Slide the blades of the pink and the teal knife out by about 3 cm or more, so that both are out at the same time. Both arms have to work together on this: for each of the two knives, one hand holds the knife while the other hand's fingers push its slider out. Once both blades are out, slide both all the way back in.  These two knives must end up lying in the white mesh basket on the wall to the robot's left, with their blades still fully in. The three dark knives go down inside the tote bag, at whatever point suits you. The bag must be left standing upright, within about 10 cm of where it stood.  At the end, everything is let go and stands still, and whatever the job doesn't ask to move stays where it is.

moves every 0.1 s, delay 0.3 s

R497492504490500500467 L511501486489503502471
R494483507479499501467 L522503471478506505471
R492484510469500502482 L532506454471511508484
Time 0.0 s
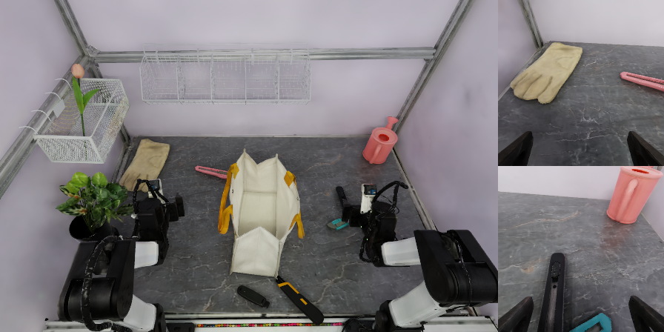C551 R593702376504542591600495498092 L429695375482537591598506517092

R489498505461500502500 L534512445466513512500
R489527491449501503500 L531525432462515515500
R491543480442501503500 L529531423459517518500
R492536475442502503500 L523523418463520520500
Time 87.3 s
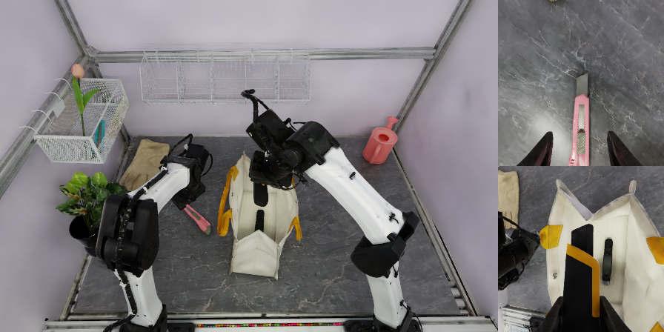C551 R506648359468588536593537493033 L446700374471593523567503574053

R499504499
R499504499
R499504499
R499504499
R499504499
R500529499495500494490 L500513500
R500554499491500490490 L500527500
R501573497489500488490 L499537500
R500570496492500491490 L500539504
R497561496496500497490 L500534509
R495552496500500501490 L500528511504499499500
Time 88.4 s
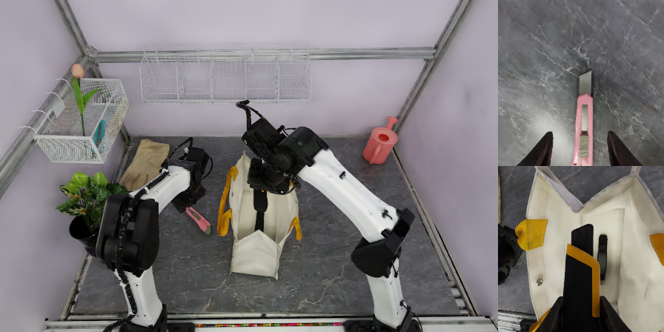C551 R507664358479594527596525490033 L446706372471593520567505574053

R494544497502500503490 L500519511504499499500
R492539498503500504490 L500513510503500499500
R490530500503500504490 L499507508
R491526500503500504490 L499506506
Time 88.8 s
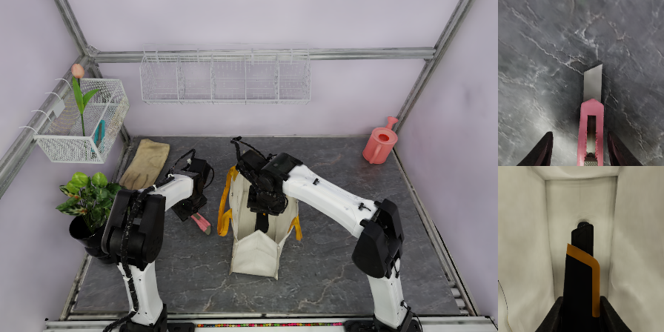C551 R510690355489598518598513488033 L446716372471594520567505574053

R491519500502500503490 L499506503
R494519499 L499506502
R495514498 L499506501
R497514496 L499505501
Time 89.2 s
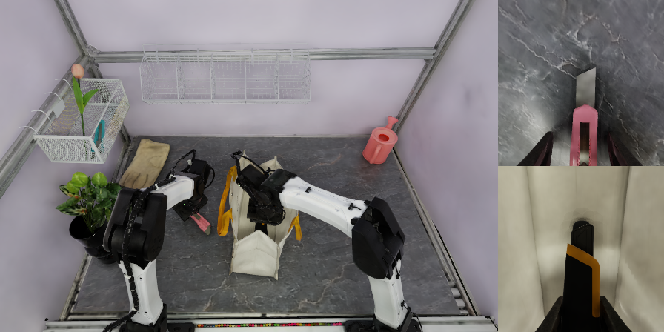C551 R509700356487597519598515488033 L446716373471593522567503574053

R499511495 L499505500
R500510494 L499505499
R501509493 L499505499
R501509493 L499505499
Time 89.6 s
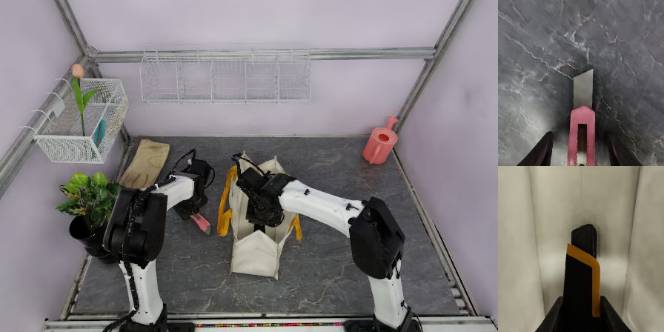C551 R508702357485596521598518489033 L446716374472593523567502574053

R501509493 L499505499
R501508493 L499505499
R502508493 L499505498
R502506495 L499505498
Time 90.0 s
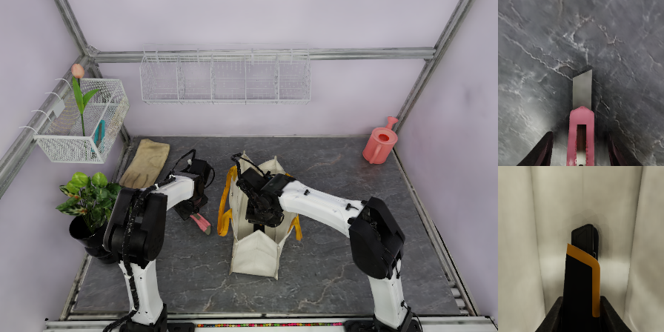C551 R507702357484596522598518489033 L446716374472593523568502574053

R502503497 L499505498
L499505498
L499505498
L499505498
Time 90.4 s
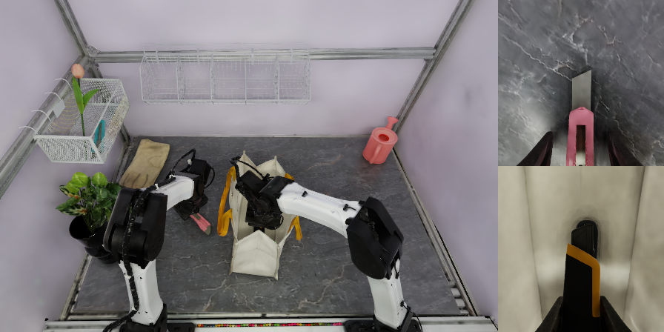C551 R507705355486597520598517489033 L446716374472593524568502574053

L499505498
R501500499500500500519 L499503498499499500460
R501500499500500500519 L499501498499499500460
R501499500500500500517 L498501496498499500465
R500499500 L500501496498500499477
R500472499502500502500 L500501496498500499477
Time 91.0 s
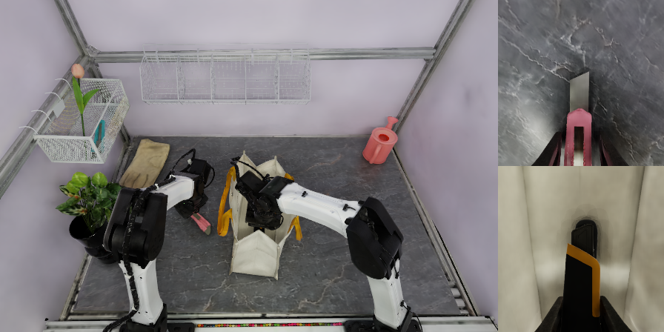C551 R508705355486597520598517489042 L446716375471593524568501574030

R500446499503500503500 L500501496498500499477
R498420500505500505500 L500501496
R497400501507500508500 L500501496
R501396498508500508500 L502482495
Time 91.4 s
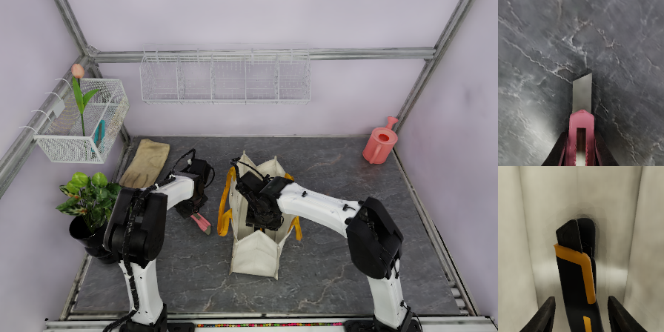C551 R508704355487597519598515488050 L446716375471593524568502574025

R506401495506500506500 L502464494
R510412492506500505500 L499440500503498499490
R512421490507499505500 L494416509509497500490
R516436483508494501500 L485397519520495501490
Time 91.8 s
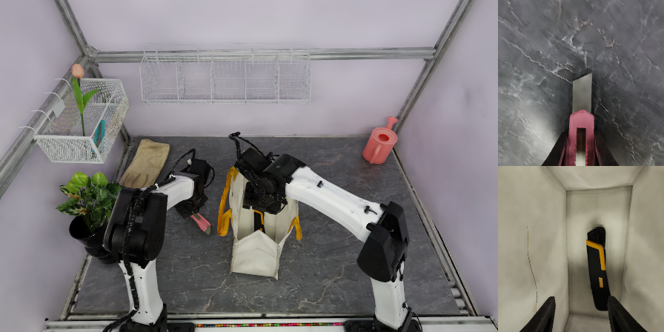C551 R505677357478594526596525490050 L446716374471593523568503574025

R519442477511490498500 L476388524527493502490
R522440473518485499500 L471388521532492503490
R525433472525482501500 L469389519535492505490
R531429472531480504500 L476387512539494505490
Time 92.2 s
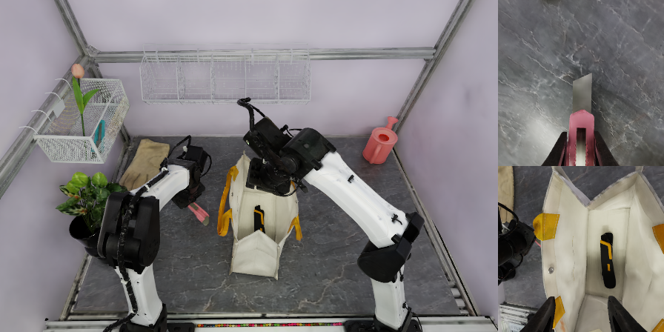C551 R506648354468588535593536496050 L444696379472591530565495575025

R531427477537480508500 L483380511543495504490
R531454482540480507500 L497377503548497502490
R528477488541480505500 L507380494549499500490
R527505492541481503500 L526393483548504497490
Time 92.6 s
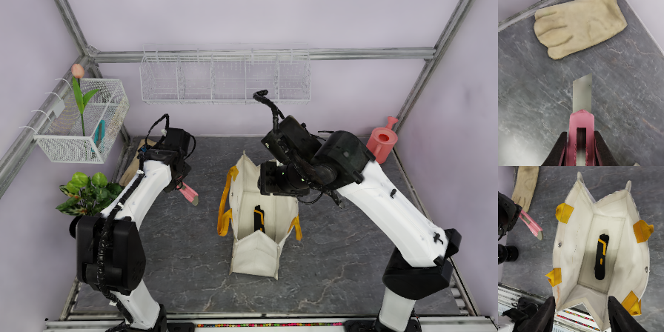C551 R513634344462582543592534517050 L437675382468581549562478576025

R524515495543482505500 L543401478547509494490
R519512498544483509500 L558415472544514489490
R515499500546483513500 L565424469542517484490
R502477509541487516500 L570437465538519480490
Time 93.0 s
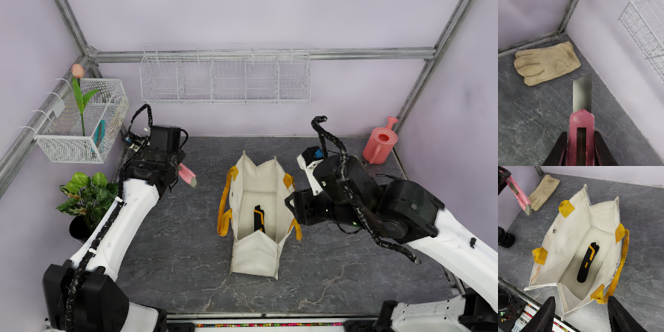C551 R529641333452567556585521548050 L443647379473553581564447556025

R492465514535490516500 L572445463535520476490
R487458514526493514500 L572452461531521472490
R488466510518495510500 L571455460528522469490
R493471506513497507500 L570455462526521465490
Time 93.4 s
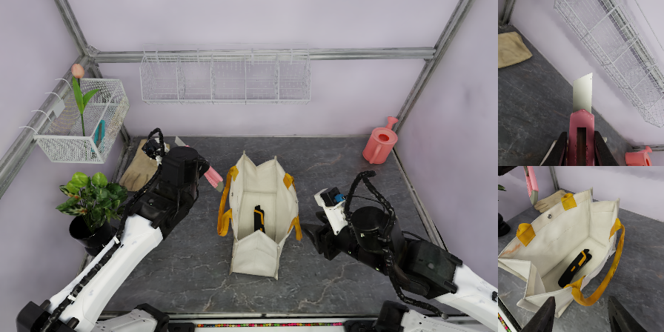C551 R535649330440547565577510563050 L465640371497533594567431527025

R496475504510499506500 L570454465524521462490
R498480504508499505500 L557452478520516464490
R499482503506500505500 L544453490516511468490
R499485502505500504500 L521451495513505474490
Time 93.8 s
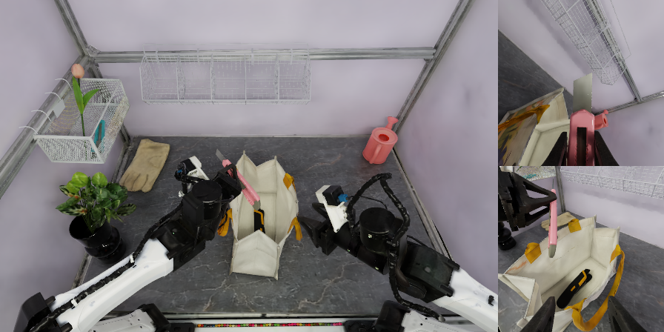C551 R532644332435534568573505568050 L492641360527516595556417498025

R500489502504500503500 L506450494512503479490
R500493501 L498449491511502482490
R501497501 L496453490509502485490
L496459490508502487490
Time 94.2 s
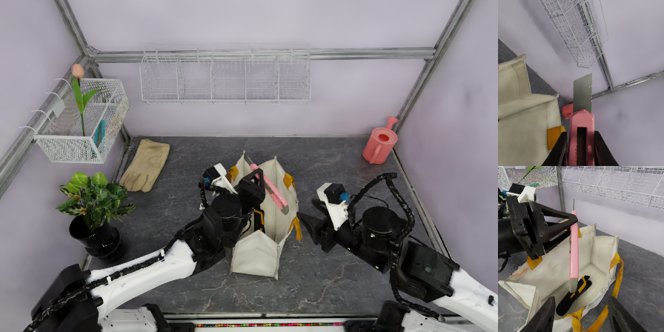C551 R532641333434530569573504568050 L507642358539504592540409487025

L497461490507502488490
R500502500 L496463491507502489490
R500502499 L496470494505501491490
R500502499 L498481497503500495490
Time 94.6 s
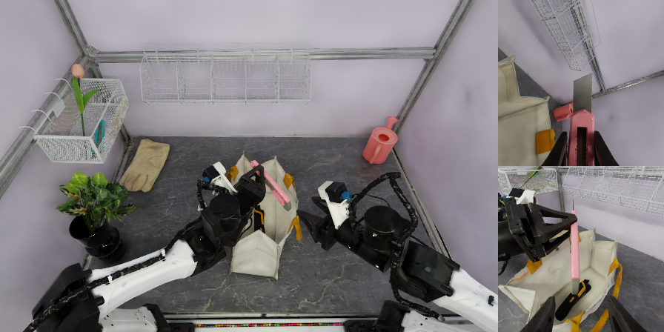C551 R532640333434527570573504568050 L507638358539499592535408484025

L500493499
R500503500 L501502500
R500503500 L500505501
R500502500 L500505501
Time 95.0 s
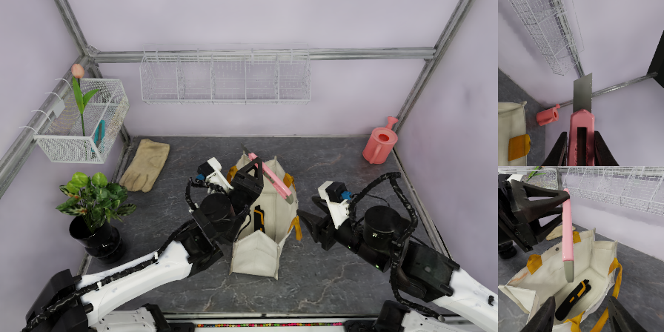C551 R532640333434527570573504568050 L506628356539489591525406478025

L500505501
L500505501
L500504501
L500504501
L500503501
L500502501
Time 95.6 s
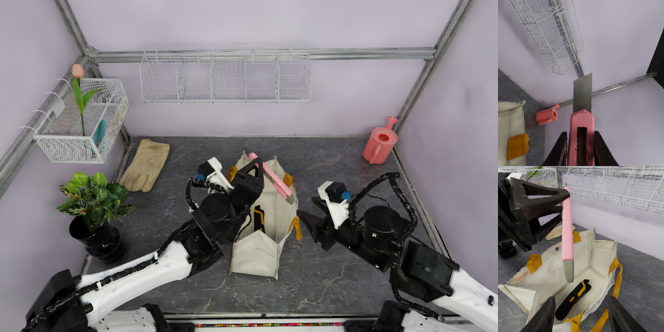C551 R532640333433527569573504568050 L506629356540490591526406478025

hold
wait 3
R495501499495498495489
R491502498490497490489
R490498497490496489494
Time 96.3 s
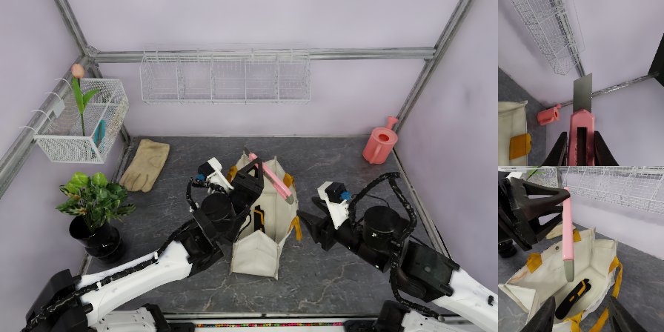C551 R532640333434528569573504568050 L506629356539490592526406479025

R490500497490496490500
R485499506493498493500
R477492516496498496500
R469481525
